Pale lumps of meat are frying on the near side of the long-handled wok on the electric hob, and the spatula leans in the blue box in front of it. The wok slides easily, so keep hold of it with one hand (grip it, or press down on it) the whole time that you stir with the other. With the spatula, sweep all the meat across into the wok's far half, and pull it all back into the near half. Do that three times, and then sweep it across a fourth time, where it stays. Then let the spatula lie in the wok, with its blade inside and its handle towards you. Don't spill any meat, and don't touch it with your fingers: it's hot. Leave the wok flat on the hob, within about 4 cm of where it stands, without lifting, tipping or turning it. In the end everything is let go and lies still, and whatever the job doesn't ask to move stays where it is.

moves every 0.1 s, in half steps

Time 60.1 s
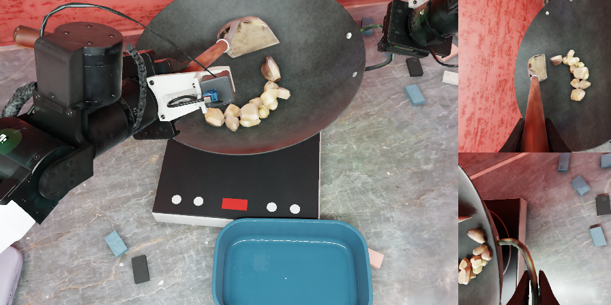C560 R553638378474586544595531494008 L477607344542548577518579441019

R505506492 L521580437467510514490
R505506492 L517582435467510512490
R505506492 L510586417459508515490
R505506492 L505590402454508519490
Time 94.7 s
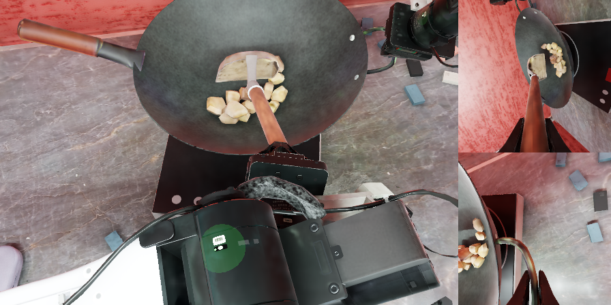C560 R555639377475588541595530494007 L505600308504549587483587453019

R500498506 L475490482510502507490
R500498506 L479490480510504505490
R500498506 L481490485508502505490
R500498506 L479492490506500504490
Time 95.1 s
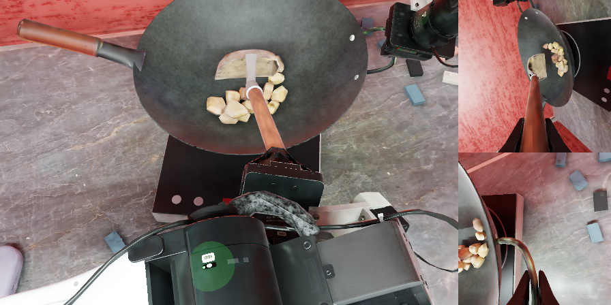C560 R555639377475588541595530494007 L504599306506547588482588455019

R500498506 L480492495506500504490
R500498506 L480494497506500504490
R500498506 L480494497506500504490
R500498506 L480496495504500504490
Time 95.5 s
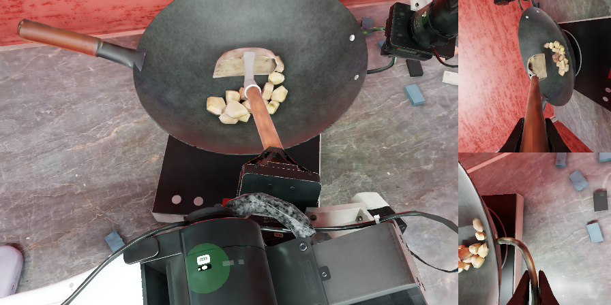C560 R555639377475588541595530494007 L504599306506546589482588456019

R500498506 L484496497
R500498506 L490498497
R500498506 L494502500
R500498506 L496504500
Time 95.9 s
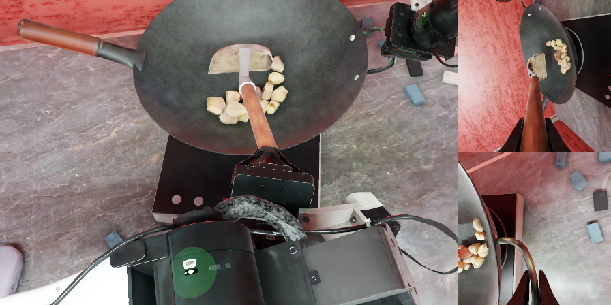C560 R555639377475588541595530494007 L502598305505544589482589457019

R500498506 L498504498
R500498506 L498504498
R500498506
R500498506
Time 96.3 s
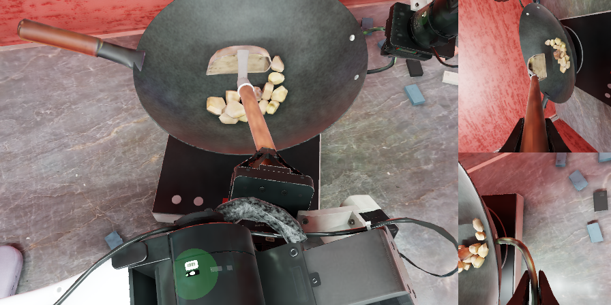C560 R555639377475588541595530494007 L502598305505545589481588457019

R500498506
R500498506
R500498506 L508508529494502502490
R500498506 L514514557490504501490
R500498506 L522522580484506501490
R500498506 L527522568484508499490
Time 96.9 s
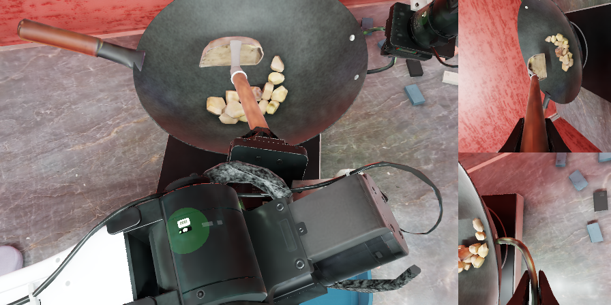C560 R555639377475588541595530494007 L500599312502546589479587455019

R500498506 L533528563480510497490
R500498506 L537538567478510496490
R500498506 L536544579476508496490
R500498506 L531532569480506495490
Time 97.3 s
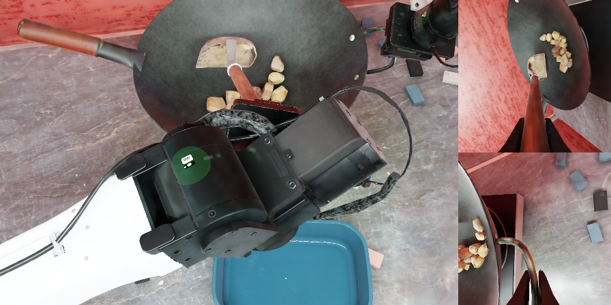C560 R555639377475588541595530494007 L499604325499554584477582447019

R500498506 L529526562483506493490
R500498506 L529524562483504491490
R500498506 L523542538479502490490
R500498506 L515562513474500494490
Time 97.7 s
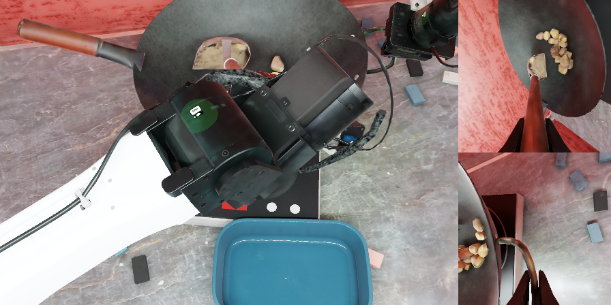C560 R555639377475588541595530494007 L499607333496560580479578441019

R500498506 L517564463474504494490
R500498506 L517560431474506496490
R500498506 L515558409472508494490
R500498506 L510554396468508494490
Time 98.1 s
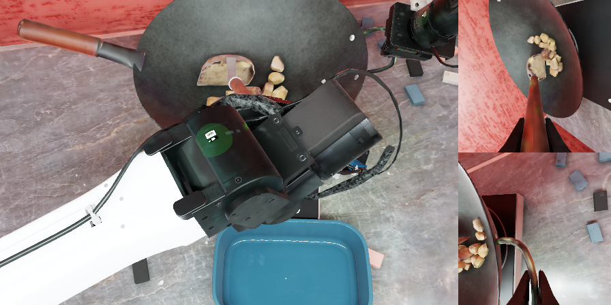C560 R555639377475588541595530494007 L500611326497561579478577440020

R500498506 L504550398467506491490
R500498506 L510544392465510491490
R500498506 L519540385461512489490
R500498506 L520542391460514493490
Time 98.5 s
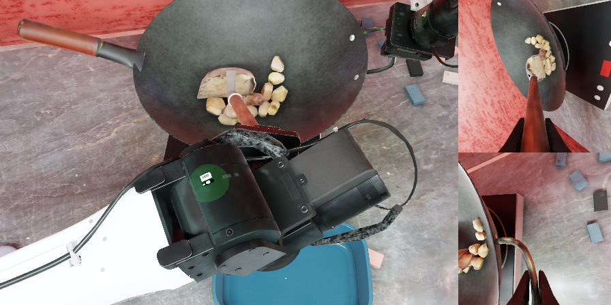C560 R555639377475588541595530494007 L500610318499560580481578440020

R500498506 L525542408461516491490
R500498506 L532542422461518491490
R500498506 L527522458475514490490
R500498506 L521498486491512489490
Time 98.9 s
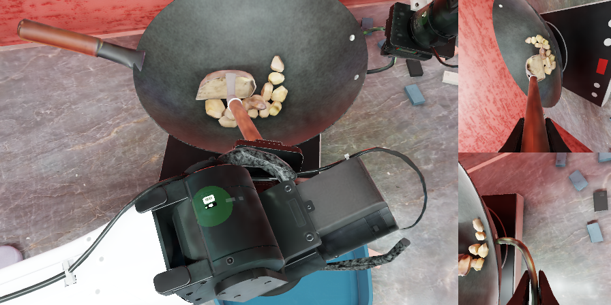C560 R555639377475588541595530494007 L500609313499559581480579442020

R500498506 L513464487503514480490
R500498506 L505430484516516473490
R500498506 L506422500519520457490
R500498506 L508422521520522447490
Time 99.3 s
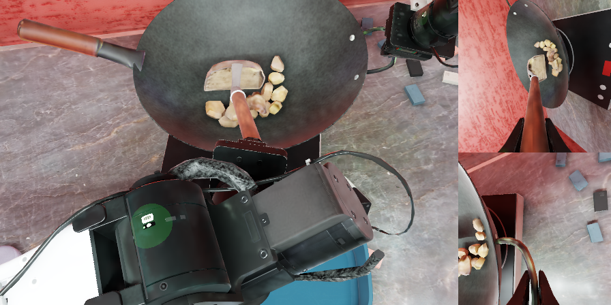C560 R555639377475588541595530494007 L497602311510553584484584449019

R500498506 L510438553516522443490
R500498506 L514448577510524443490
R500498506 L531458565508524452490
R500498506 L539460563508528452490
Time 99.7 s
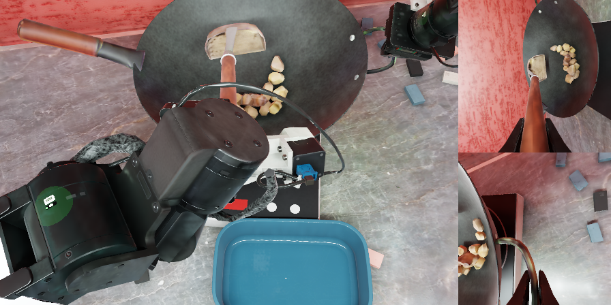C560 R555639377475588541595530494007 L491598322521546586500588453019

R500498506 L541462567508530448490
R500498506 L535464565508530448490
R500498506 L527478568508524450490
R500498506 L534490559510524453490
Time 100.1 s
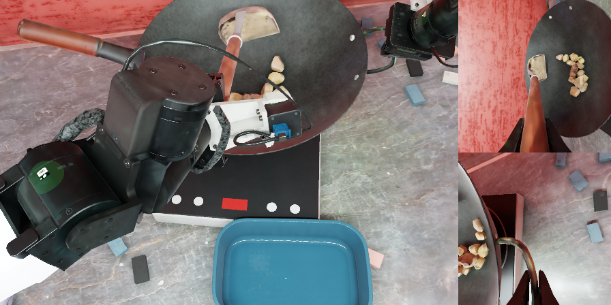C560 R555639377475588541595530494007 L489601333530543585512587452019

R500498506 L534504559507524454490
R500498506 L535490543509522463490
R500498506 L531490540507520466490
R500498506 L527498544502518470490
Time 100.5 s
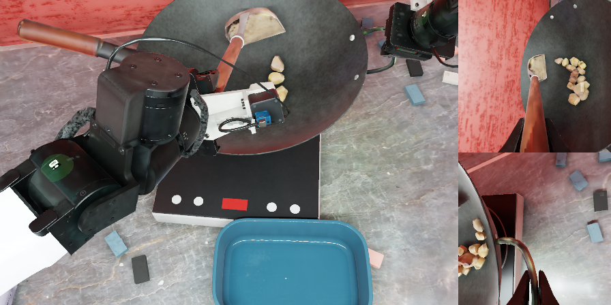C560 R555639377475588541595530494007 L487607340535542584519585450019

R500498506 L521514546500516476490
R500498506 L516540527489514491490
R500498506 L518554501480514502490
R500498506 L522548496482514505490
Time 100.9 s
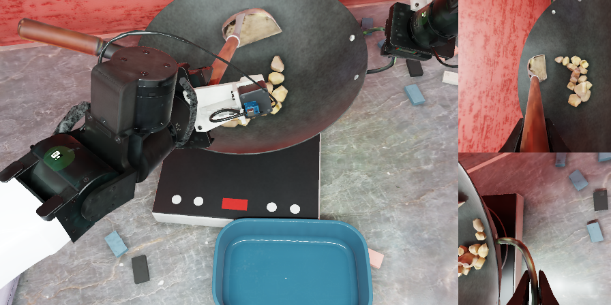C560 R554639377475588541595530494007 L485610343535543583521583449020

R500498506 L518566471473514508490
R500498506 L516582447463514511490
R500498506 L514586443461514511490
R500498506 L510588421455514515490
R500498506 L507592404451514516490
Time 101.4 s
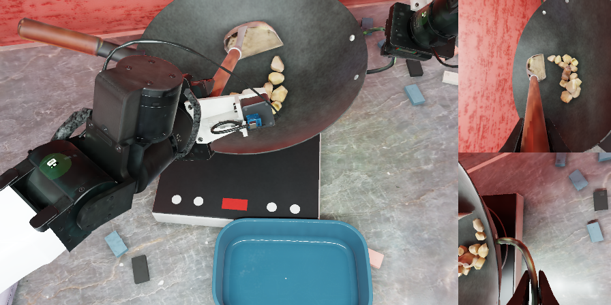C560 R554639377475588541595530494007 L485611338535548581518581444020

R500498506 L508590396449514516490
R500498506 L507582386445514516490
R500498506 L505574380443516516490
R500498506 L509572386443520516490
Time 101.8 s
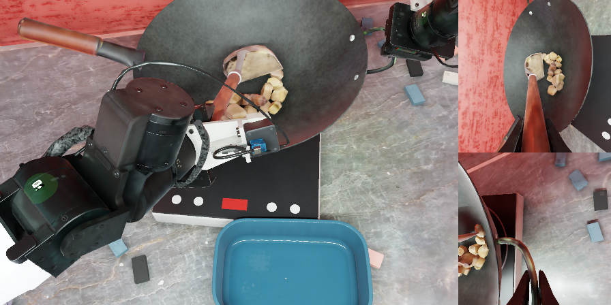C560 R554639377475588541595530494007 L485611328534554577516578439020

R500498506 L515558375441524514490
R500498506 L520544369439524511490
R500498506 L531536384447526508490
R500498506 L537534405458528503490
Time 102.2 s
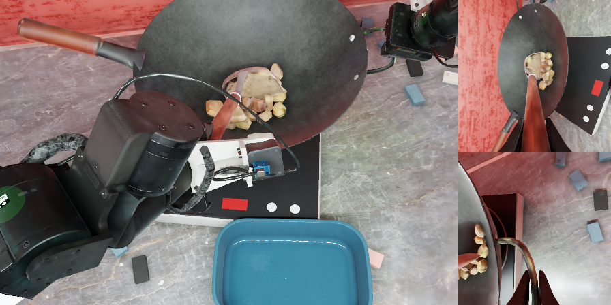C560 R554639377475588541595530494007 L485607319533560573513574434020

R500498506 L536520453476518496490
R500498506 L533500490490510493490
R500498506 L527466490502502496490
R500498506 L519436487514492501490
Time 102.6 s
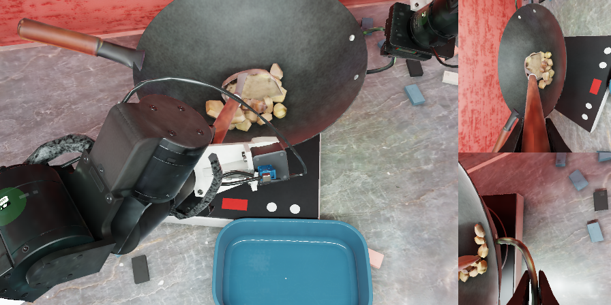C560 R554639377475588541595530494007 L486606317530560574511575435020

R500498506 L530396474519496493490
R500498506 L534370469519502483490
R500498506 L529400482511504481490
R500498506 L520446498505502486490
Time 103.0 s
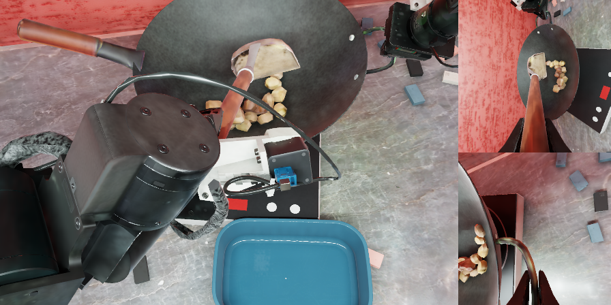C560 R554639377475588541595530494007 L490589312534550579514581443019

R500498506 L516488503498500494490
R500498506 L518502505
R500498506 L520496505499502492490
R500498506 L522490506499504490490
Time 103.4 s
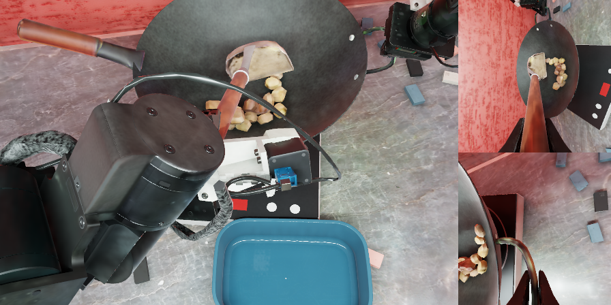C560 R554639377475588541595530494007 L489590312532552579512581442019

R500500506 L522486504501504490490
R500498506 L520486503501504490490
R500498506 L516486501501504490490
R500498504 L510488501501502492490
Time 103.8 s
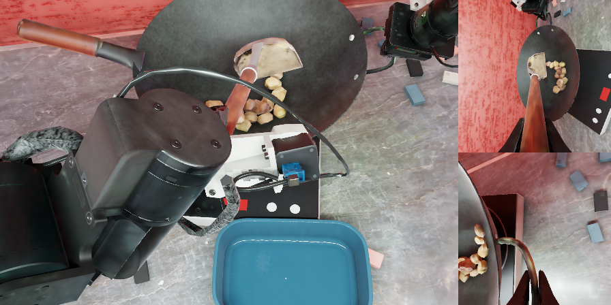C560 R554639377475588541595530494007 L491589313533551579513581442019

R500498506 L504492500
R500500506 L502496500
R500498504
R500498506
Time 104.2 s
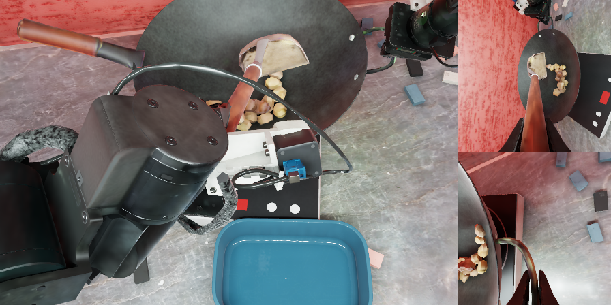C560 R554639377475588541595530494007 L492588313535550579515580442019

R500498506
R500498506 L508512527506500502490
R500498506 L520520554512502505490
R500498506 L530532575519504509490
R500498504 L534536561515506511490
